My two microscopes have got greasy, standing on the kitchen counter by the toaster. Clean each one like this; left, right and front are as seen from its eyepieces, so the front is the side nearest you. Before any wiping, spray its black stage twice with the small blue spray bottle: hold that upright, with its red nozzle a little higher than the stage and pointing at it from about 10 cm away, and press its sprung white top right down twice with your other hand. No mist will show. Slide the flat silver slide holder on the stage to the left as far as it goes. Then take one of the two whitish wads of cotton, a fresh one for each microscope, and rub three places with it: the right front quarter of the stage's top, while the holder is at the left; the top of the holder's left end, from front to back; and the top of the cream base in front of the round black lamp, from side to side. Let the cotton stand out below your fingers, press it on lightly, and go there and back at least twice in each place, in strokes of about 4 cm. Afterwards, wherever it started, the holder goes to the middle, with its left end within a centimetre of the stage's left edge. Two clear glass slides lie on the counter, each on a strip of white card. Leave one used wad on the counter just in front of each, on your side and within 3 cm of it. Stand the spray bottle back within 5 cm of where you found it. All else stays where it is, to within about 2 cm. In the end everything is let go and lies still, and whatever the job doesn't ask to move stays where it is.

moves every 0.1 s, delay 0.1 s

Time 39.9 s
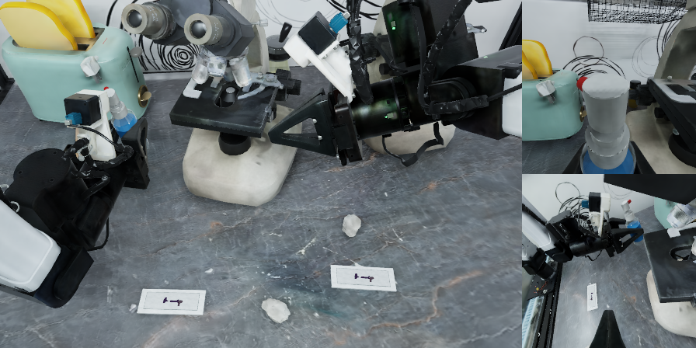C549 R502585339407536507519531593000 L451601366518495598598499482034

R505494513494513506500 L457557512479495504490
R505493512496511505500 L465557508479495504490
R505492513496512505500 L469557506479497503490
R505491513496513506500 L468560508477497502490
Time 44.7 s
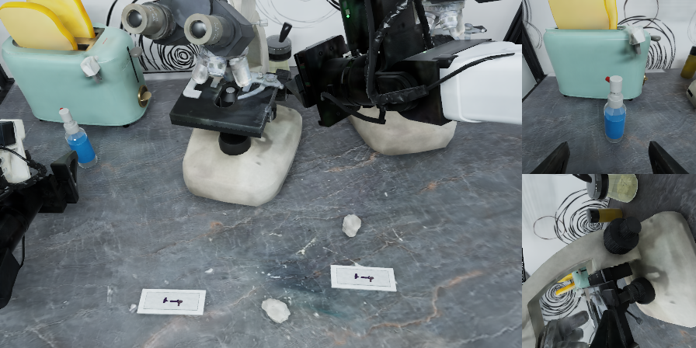C549 R510593375449551569531586459000 L414617364503515599600501497072

R501494506503502500500 L503517496491501499500
R499494504 L503516497492501499500
R499496503 L502515497493501499500
R500498502 L502511498495500499500
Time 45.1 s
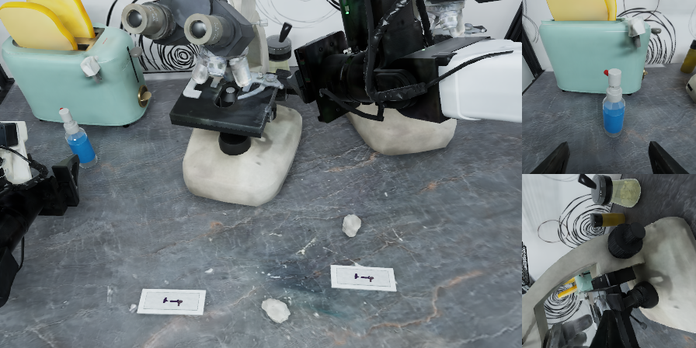C549 R510592377451550572530587460000 L415619363504519598600500496072

L501506499497500500500
L501502499
hold
L499498500
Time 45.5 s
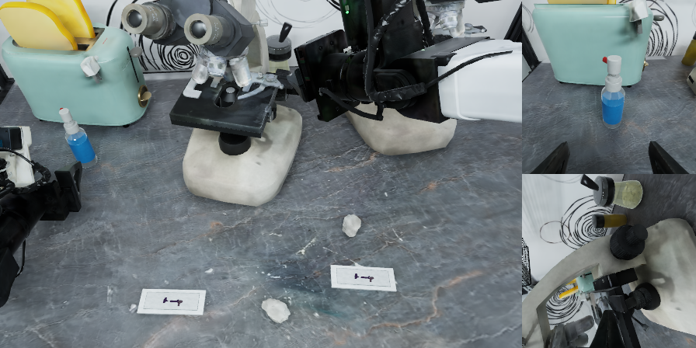C549 R510592377451549572530587461000 L415622363504524597600500496072

L499497501
L499498501
L499498501
L499498501
L499498501
L499498501
L500498501
R499509500 L500498501
R499517500 L500498501
R499517500
R500515498
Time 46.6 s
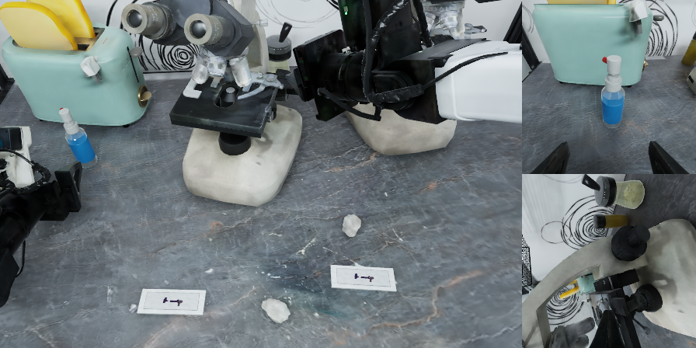C549 R510592378451548573530588462000 L415622363504523597600500496072

R501511497
R501508496
R501508496
R501509495
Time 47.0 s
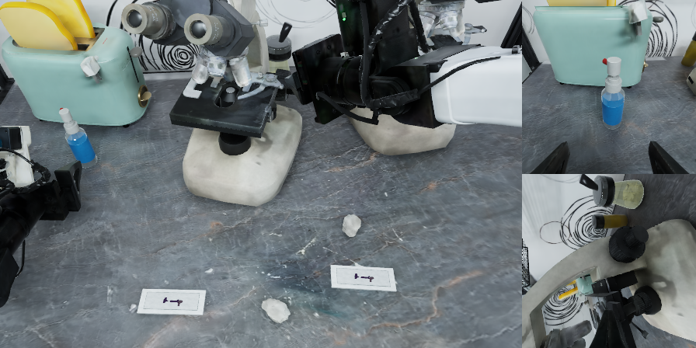C549 R510594378451548573529588462000 L415622363504523597600500496072

R492508498
R482504502
R482504502
R481503504
